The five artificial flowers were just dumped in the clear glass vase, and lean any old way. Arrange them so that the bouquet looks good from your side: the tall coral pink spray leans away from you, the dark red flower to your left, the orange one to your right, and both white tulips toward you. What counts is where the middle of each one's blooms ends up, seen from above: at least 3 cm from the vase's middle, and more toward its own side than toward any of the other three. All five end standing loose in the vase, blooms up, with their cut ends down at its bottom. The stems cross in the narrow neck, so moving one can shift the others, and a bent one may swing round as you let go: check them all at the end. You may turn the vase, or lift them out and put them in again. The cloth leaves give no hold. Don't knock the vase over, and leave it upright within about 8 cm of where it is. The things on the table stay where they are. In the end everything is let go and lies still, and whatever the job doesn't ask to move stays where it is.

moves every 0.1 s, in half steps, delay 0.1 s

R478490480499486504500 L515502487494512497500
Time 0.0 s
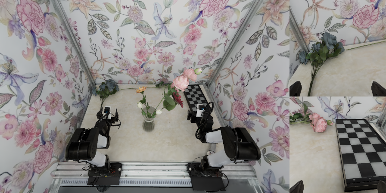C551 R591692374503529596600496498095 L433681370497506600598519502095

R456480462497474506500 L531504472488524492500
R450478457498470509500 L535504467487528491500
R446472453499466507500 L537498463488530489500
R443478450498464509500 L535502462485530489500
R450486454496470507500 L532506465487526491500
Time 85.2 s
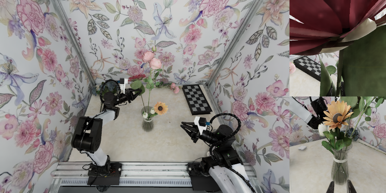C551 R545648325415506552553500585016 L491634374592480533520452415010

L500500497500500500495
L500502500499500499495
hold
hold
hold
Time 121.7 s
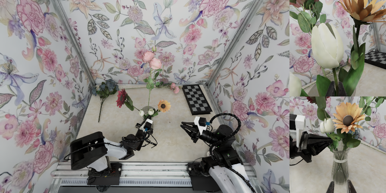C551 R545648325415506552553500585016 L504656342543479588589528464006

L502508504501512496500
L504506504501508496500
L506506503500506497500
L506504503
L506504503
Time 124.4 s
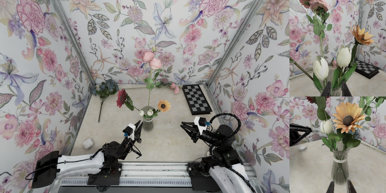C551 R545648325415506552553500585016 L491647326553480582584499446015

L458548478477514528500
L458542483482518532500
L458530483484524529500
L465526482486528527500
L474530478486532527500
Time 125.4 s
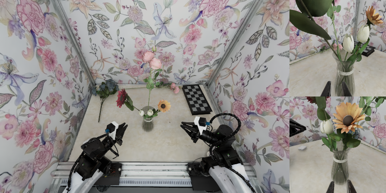C551 R545648325415506552553500585016 L470652325563502578578501437015

L508486459497540503500
L507488463497540503500
L503490467496540504500
L506488467497542506500
L510484466500542506500
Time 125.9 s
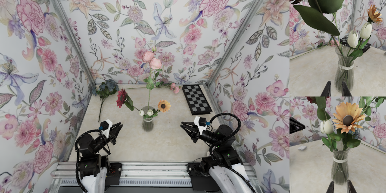C551 R545648325415506552553500585016 L464651324568506573573497432015

L513484465504538504500
L511486470506532505500
L507488474506526505500
L505488480504520504500
L504494484504516501500
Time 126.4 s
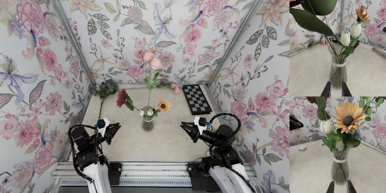C551 R545648325415506552553500585016 L462649323578508562563496422015

L504498484504514501500
L504496484504512501500
L505492486504510501500
L508494483506508503500
L512494481507506501500
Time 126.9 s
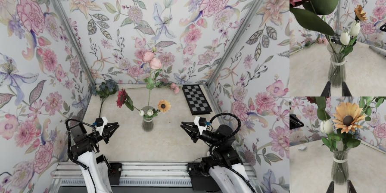C551 R545648325415506552553500585016 L460650323581509558559496419015

L511490483506504500500
L511488485504504498500
L509486487504504498500
L507488490
L505492494
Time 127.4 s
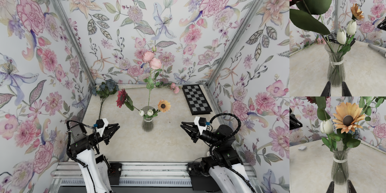C551 R545648325415506552553500585016 L461649321581509557558499418015

L503496497
hold
hold
hold
R491506519507514504540
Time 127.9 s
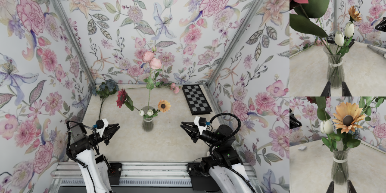C551 R545648325415506552553500585016 L462649321582508557557500418015

R480512539514528508540
R459526541516528512540
R455526546516530518540
R457522547515530519531
R458516546514528521511
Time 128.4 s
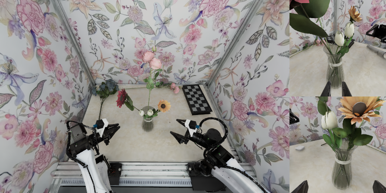C551 R535658326416504554554498584089 L462649321582508557557499418015

R464502543515528522500
R465492541517526523500
R466488540517524523500
R468490538515522522500
R469492537514520521500
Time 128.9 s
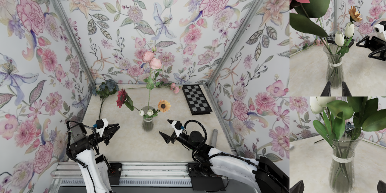C551 R522672333422506563563498578094 L462649321582508557557499418015

R470494532512516519500
R473482529512514519500
R474470528512512519500
R474460528511510521500
R477464525511510518500
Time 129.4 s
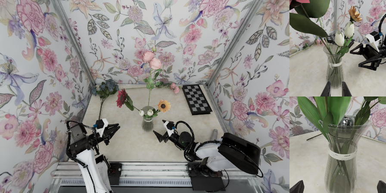C551 R516678338426505567567497574094 L462649321582508557557499418015

R481476521506508514500
R484484515506506511500
R486486515505506510500
R486488512505506510500
R486488512503504508500
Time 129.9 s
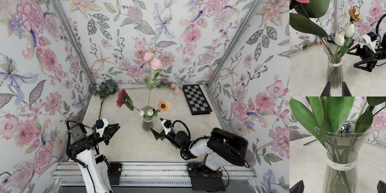C551 R513679341428502569569498572094 L462649321582508557557499418015

R486488512503504508500
R491486510503504508500
R495486506502504507500
R499486504502502507500
R499486504502502507500
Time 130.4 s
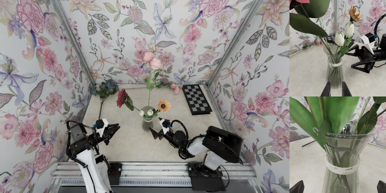C551 R511679342429502570570498571094 L462649321582508557557499418015

R499486504502502507500
R499486504502502507500
R499488504503502506500
R499492501
hold
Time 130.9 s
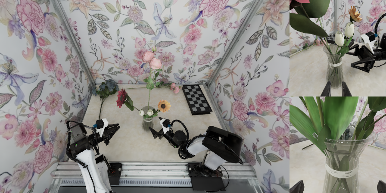C551 R511677342429499571571499571094 L462649321582508557557499418015

hold
hold
hold
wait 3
R485502516
R472502531
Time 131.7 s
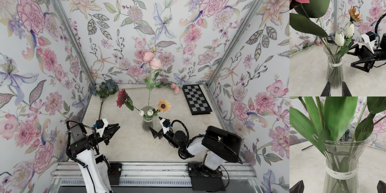C551 R511677343430498571571499570094 L462648321582508557557499418015

R462502541
R465502535
R476508532
R488514522496498496500
R491518519495498493500
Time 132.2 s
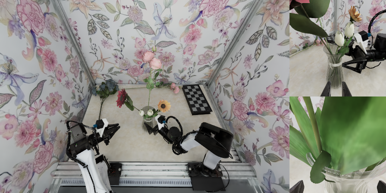C551 R503675349430495571572500570094 L462648321582508557557499418015

R491518516495498493500
R488516519495498493500
R489516517495498493500
R489518517495498493500
R491518516495498493500
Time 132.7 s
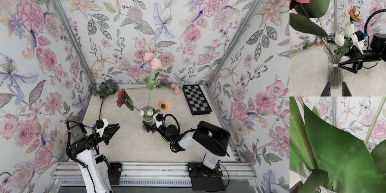C551 R501675351430495571571500570094 L462648321582508557557499418015

R492518514495498493500
R498516511494498495500
R500516508496498496500
R502518507496500496500
R503516506497500494500
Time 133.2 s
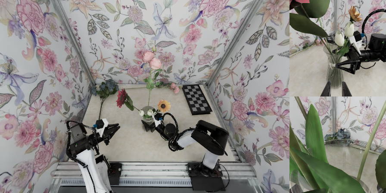C551 R499676353430496571571500570094 L462648321582508557557499418015

R503512506
R503508506
R503508506
R502508504
R500506500
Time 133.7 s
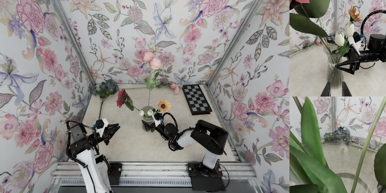C551 R500677354430498571571499570094 L462648321582508557557499418015

R499504499
hold
hold
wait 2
R500500500500500500492
R500500500500500500492
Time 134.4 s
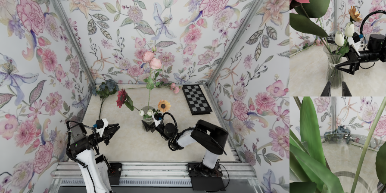C551 R500677354430499571571499570093 L462648321582508557557499418015

R500500500500500500484
R500500500500500500484
R500500500500500500484
R499500499500498500484
R496500496500498500484
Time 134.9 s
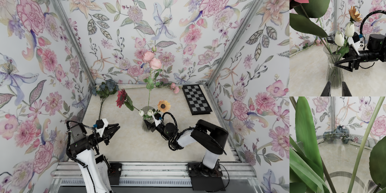C551 R500677354430499572572499569069 L462648321582508557557499418015

R496500496500498500484
R496500496500498500492
R499500499500498500492
R499492499500488500492
R497484497500478500490
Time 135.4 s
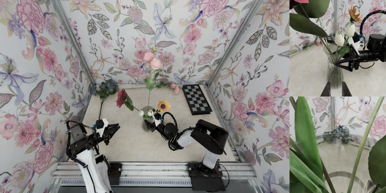C551 R500677354430499572572499570068 L462649321582508557557499418015

R495478493500466500490
R495474490500462500490
R494476489501460501490
R492478485503460503490
R492484485503470503490
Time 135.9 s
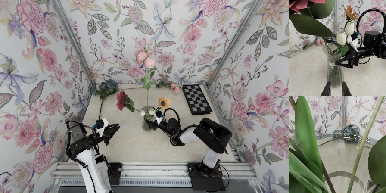C551 R500677355418501557557499582068 L462649321582508557557499418015

R491490483504478504490
R491496486504486504490
R492502488503490506490
R494506492502494504490
R495508493
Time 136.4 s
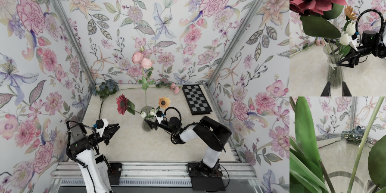C551 R500677354414500550550499586068 L462649321582508557557499418015

R498508496
R500508497
R501508499
R500508497
R500508497
